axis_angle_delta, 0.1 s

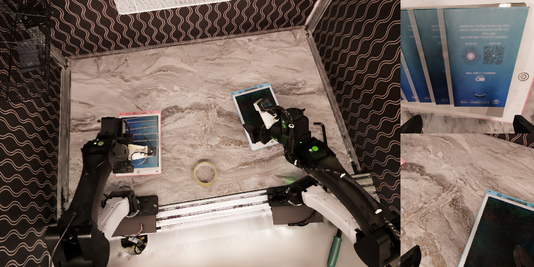R 263 -167 149, 67 45 -59, 56 -83 0, 91. L 188 302 71, 18 2 -98, -98 2 -18, 91. Camera -25 36 918, 31 -1 -95, -7 -100 -2

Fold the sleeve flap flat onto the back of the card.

right position: 0.0 0.0 0.0; gripper: 9.2
left position: -1.8 0.1 4.6; rotation: -0.09 1.00 0.02 1.6; gripper: 9.2
